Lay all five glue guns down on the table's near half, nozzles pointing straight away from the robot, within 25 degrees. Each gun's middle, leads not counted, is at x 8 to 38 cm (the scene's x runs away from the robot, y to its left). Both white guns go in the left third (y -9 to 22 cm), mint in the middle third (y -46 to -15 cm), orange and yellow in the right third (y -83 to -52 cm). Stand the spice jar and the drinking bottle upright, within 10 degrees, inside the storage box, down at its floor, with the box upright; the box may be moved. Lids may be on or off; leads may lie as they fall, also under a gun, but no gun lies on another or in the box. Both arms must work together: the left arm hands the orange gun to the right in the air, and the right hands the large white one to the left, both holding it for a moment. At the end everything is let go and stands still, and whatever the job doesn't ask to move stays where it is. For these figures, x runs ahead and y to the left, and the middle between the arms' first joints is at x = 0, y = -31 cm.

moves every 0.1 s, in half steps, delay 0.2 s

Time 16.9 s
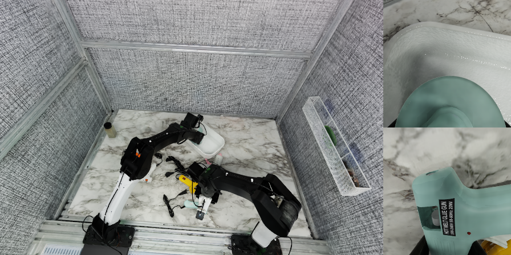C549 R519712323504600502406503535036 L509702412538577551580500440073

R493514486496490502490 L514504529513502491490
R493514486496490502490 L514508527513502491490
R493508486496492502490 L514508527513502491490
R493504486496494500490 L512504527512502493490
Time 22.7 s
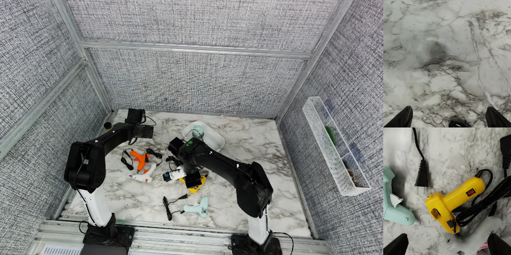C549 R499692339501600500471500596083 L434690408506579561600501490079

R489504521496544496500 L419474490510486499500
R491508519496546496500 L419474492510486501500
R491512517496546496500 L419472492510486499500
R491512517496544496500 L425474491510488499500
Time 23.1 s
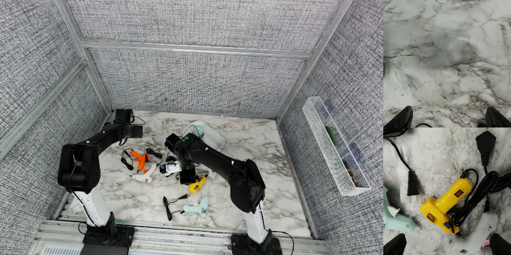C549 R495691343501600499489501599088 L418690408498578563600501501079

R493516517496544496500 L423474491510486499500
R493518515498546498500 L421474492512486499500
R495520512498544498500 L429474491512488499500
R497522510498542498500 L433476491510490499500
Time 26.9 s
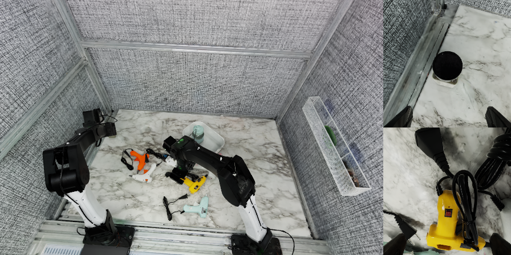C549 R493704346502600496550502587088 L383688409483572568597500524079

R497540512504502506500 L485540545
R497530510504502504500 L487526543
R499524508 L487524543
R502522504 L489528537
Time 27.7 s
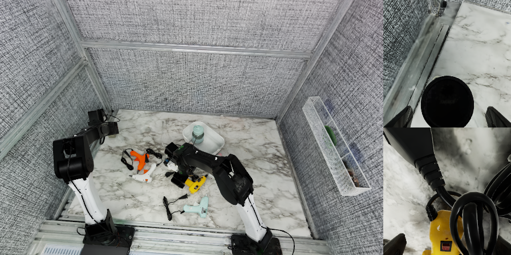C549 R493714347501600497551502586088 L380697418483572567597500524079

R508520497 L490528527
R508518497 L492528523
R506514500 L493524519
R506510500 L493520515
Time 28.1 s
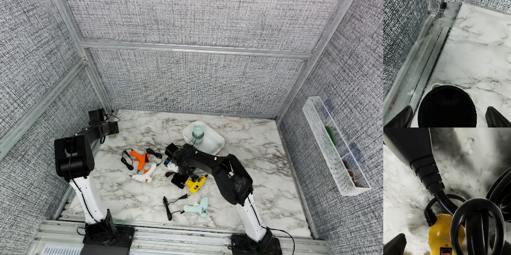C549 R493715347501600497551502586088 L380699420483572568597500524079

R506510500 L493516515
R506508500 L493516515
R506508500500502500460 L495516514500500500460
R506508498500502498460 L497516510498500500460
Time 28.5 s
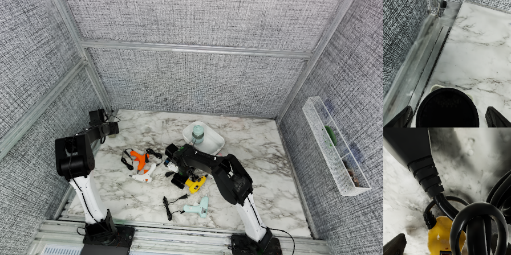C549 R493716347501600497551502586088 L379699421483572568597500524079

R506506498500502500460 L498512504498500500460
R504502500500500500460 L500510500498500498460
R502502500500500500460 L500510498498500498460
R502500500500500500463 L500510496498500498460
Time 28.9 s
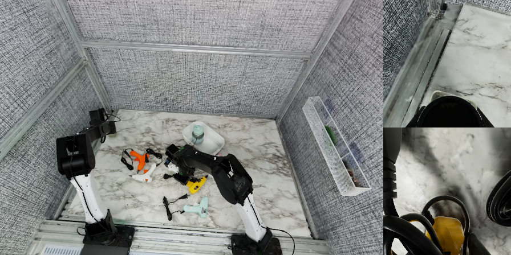C549 R493717347501600497552502586039 L379700423483571568597501524048

R502500500500498500463 L502510496
R502500500500498500464 L502510496
L502510496
L502510496
L502510496
L502508496
L502508494
L502508496
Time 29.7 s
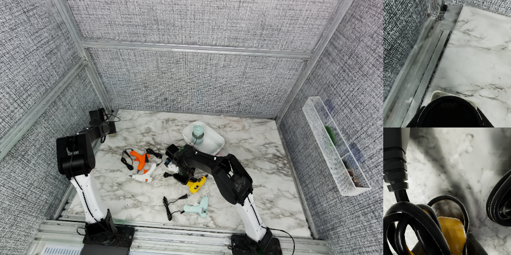C549 R493717347501600497552502585037 L378700423483571569597500523047

L502508496
L502508496
L502508496
L502508496
L502508496
L502508496
L502508496
L502508496
R502474500 L504476494494504500490
R502446500 L504446494492510501490
R514410493500488500490 L531408482490520501490
R525378486500478500490 L552372476494526502490
R544384477502474502490 L572366473502526504490
R539402481504480504490 L555368486512520505490
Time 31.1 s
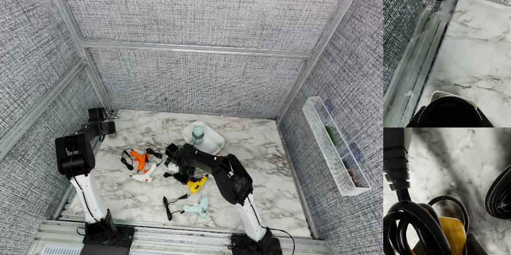C549 R494714346502600495550503586037 L380700421488578562598500519047

R548428475504482504490 L566362495521520509460
R560454466502482502490 L572368495525518508460
R554466468502482500490 L560378498525514508460
R550462474506482504490 L568384491525514508490
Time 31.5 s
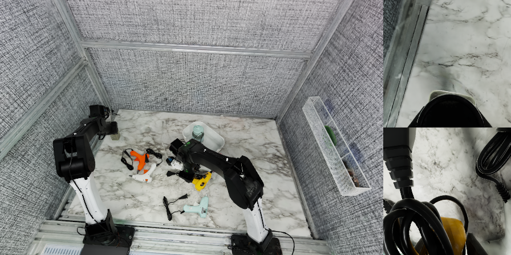C549 R499704344501600496544503590037 L387695415495583556599498512044

R547458481509482507490 L569388489527514508490
R558462472509482507490 L579392482525516506490
R547464481509484507490 L565392489526514506490
R543466483511482507490 L564390494528512506490
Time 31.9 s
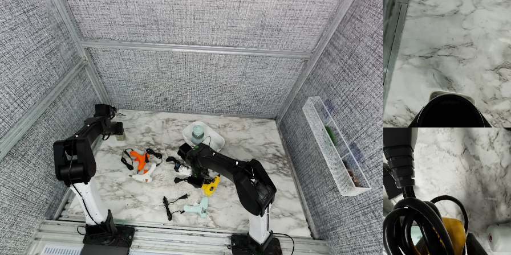C549 R509704338504600493539505592037 L398691411499584555600498504044

R543470481511480507490 L565392489528512506490
R554474474509480507490 L577394483526512504490
R545472483508482505490 L565396489526510504490
R543472485508482505490 L565396489526508504490
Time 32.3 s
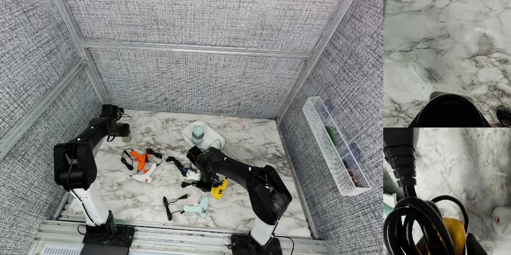C549 R520703332504600493533505594037 L410688406504585553600498495044

R545476481508480505490 L565400487526508502490
R556478472506480506490 L573402481526510502490
R545476479508482505490 L561406486526508502490
R543476481508482505490 L565406489528508500490
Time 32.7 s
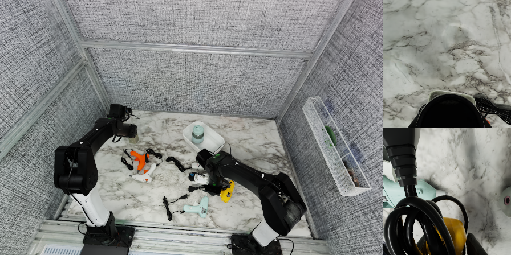C549 R528702328503600494528505596037 L422685401508585552599499487044

R544480477506480504490 L568406491528508500490
R556482472506480502490 L577406489526508500490
R544482477506482502490 L566408491528508498490
R544482475504482502490 L566406495528508498490
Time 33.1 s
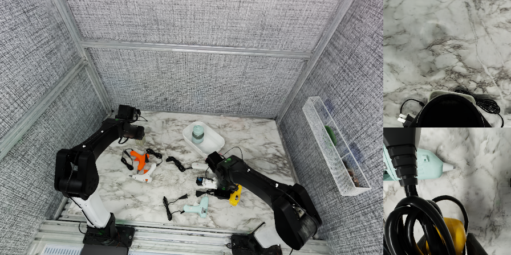C549 R536702324502600495522504597037 L433682397512585551598498480044

R548484473504480502490 L568402501530506496490
R558486468502480500490 L578400501530508496490
R546484471502482500490 L571398507532506496490
R544484471502480500490 L575394515534508494490
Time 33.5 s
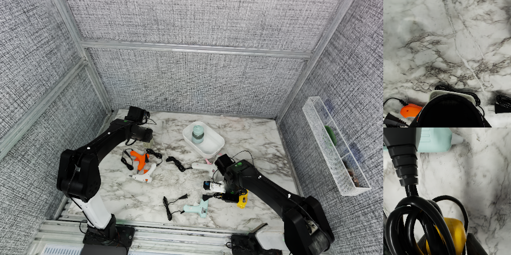C549 R544701320501600497518503598037 L444682393515587548596498473044

R548486469502480500490 L576396521533506492490
R556488464502480500490 L586400522531508492490
R544488469500482498490 L576410523530506492490
R540488469500480498490 L578422525528508492490
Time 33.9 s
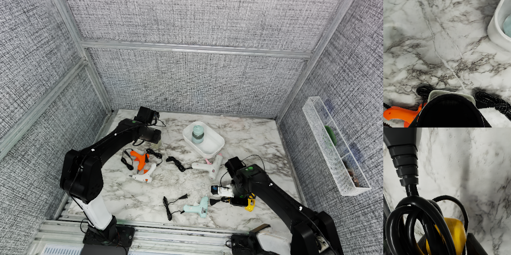C549 R551701316501600498513502599037 L456679391519586548594498466044

R540492469500480498490 L580428524526506492490
R548492467500482498490 L590426528528508492490
R538492471500484498490 L580422526527506490490
R534494474500482498490 L580420528527508490490
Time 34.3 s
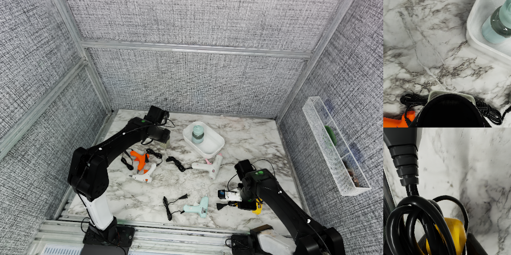C549 R558701313501600498509502600036 L468678391522585547592498460044

R532496474500482498490 L582420530527506488490
R536498471500482498490 L595420533527508488490
R528496476500482498490 L580422528527506488490
R524500476500482498490 L584422524527508488490
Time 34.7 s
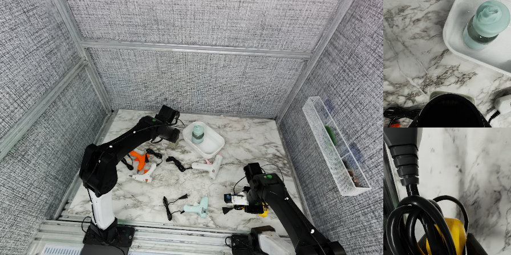C549 R563701310501600498506502600036 L480678392526585546589498454044

R525504478500480498490 L586420524527508488490
R527508478500482498490 L596418529527510486490
R521504482502482498490 L584418526527508486490
R513510489504480498490 L584420522525508486490
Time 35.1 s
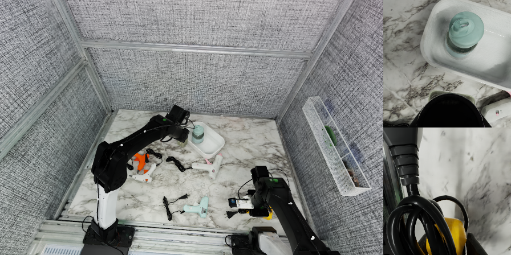C549 R568703307501600497502503600036 L492678393529584546586498448044

R510516495506480498490 L586420522525508486490
R510524497504482498490 L600416525525510484490
R510518501506486498490 L584418520525508484490
R508518505506486498490 L583420516525510484490
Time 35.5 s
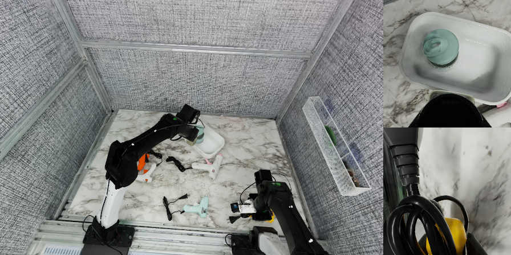C549 R570706304501600495496505600036 L504678395533583545582498443044

R505522508506486498490 L585422516525510482490
R505522508506488498490 L590420520527510480490
R505518508506490498490 L585446514527514482490
R505514510506490498490 L573472509525518484490
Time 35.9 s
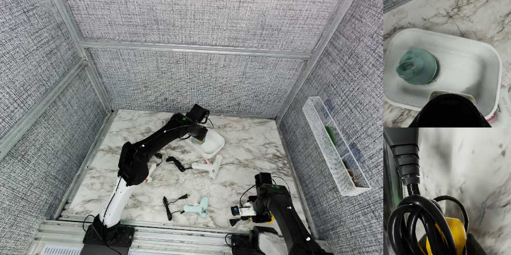C549 R570711304501600496492504600036 L515679397537581545579498439044

R505512510506492498490 L565484511523518486490
R503510508506492498490 L553498518525518482490
R503506508506494498490 L543508519527516482490
R502504506504494498490 L537504515527514480490
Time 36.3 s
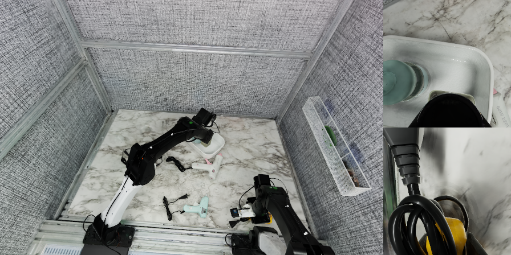C549 R570714304501600496489504599036 L522686397540581543575498434044

R502502506504494498490 L538470521530510476490
R502502504504494498490 L542442529532508474490
R502500504504494498490 L533452520527506480490
R502500504504494498490 L525462512521504484490
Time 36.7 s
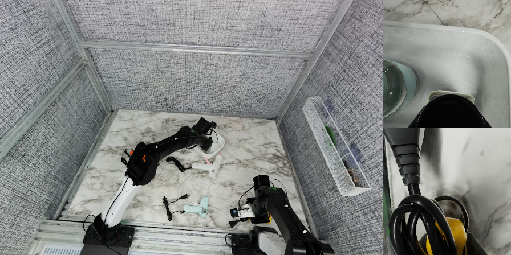C549 R570716304501600497489504599036 L524699397543580542571499430043

R502498504 L519468509517502489490
R502498502 L514468505513502491490
L510472501512502493490
R502498500 L510478499512502495490
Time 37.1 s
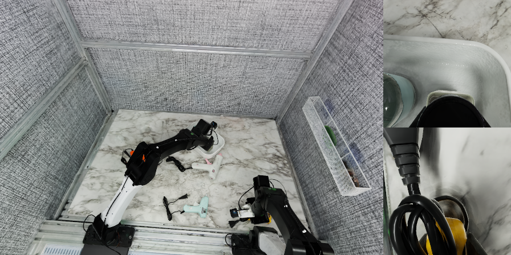C549 R570717305501600497489503599036 L526700398547576545570499429043

R502500500 L508484499510502495490
L508490497508502495490
L506496496508500497490
L506496494506500498490
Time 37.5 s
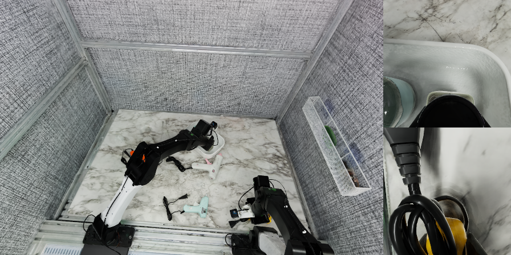C549 R571717305501600498487502599036 L527700399549574547570499429043

L503496492
L499496492
L499496492
L499496492
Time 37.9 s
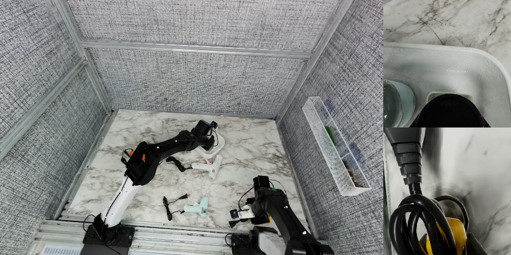C549 R571717304502600498486502599036 L527700400550572548570500429042

L499496492
L499496490
L499496490
R500500502500502500530 L499496490502500502530
R500500502500502500530 L499496490502500502530
R500500500500502500526 L499496490502500502526
L508480497506500498500
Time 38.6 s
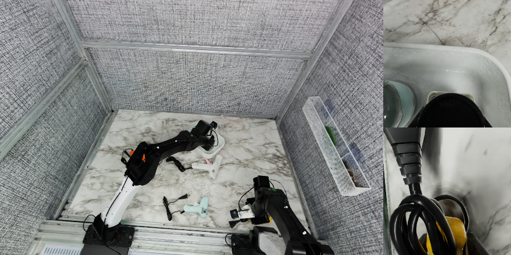C549 R571717305502600498486502599052 L527701399549573548570500429057

L510468505510500493500
L512464505510500493500
R500482500 L504442498510502493500
R500464500 L495416490508500493500
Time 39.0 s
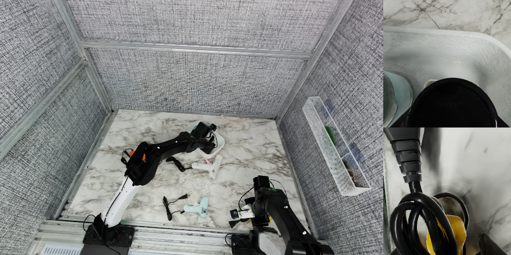C549 R571717305502600498486502599065 L526704398547575546570499429070

R498442500 L474388476502496496500
R498426500 L459362465496492498500
R497430492 L437382458492488501500
R499440484492500503500 L419420458486484505500
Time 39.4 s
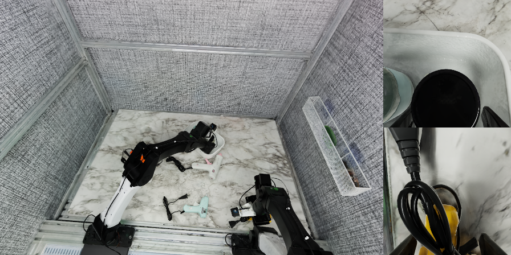C549 R571711306503600501487499599065 L525698396548575546570499428070

R496448478490500503500 L405464457483484509500
R497454480490500503500 L401498461481484511500
R497454484492500503500 L394506471483484509500
R497456486494498502500 L392500478486484507500
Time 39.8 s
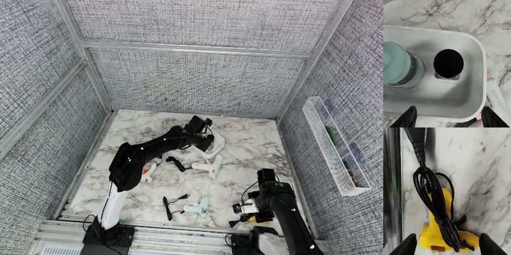C549 R571702307502600501487499599065 L516686388545578544573497431070

R497460488494498502500 L398488481490484503500
R497464488 L404482479492484501500
R497468490 L408482478492486501500
R497472490 L408488476490486503492
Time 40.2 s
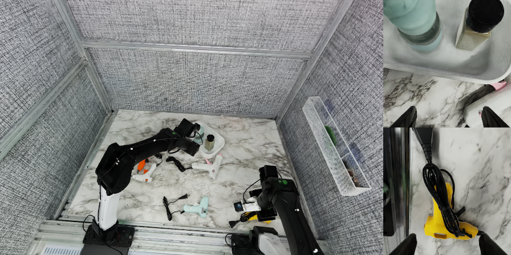C549 R571696306502600500487500599065 L500690383536584540578496437070

R497476492 L406492477488486503492
R497478492 L406496473488486503495
R500480494 L406498471488486503495
R498482494 L408498468488486505495
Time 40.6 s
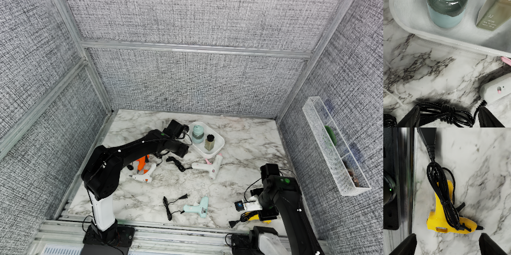C549 R571693306502600499487501599065 L486691380531587538582496443063

R498484496 L410496470488488505500
R498486496 L408498470488488505500
R498488496 L405500467488488505500
R498488496 L405502465486490505500
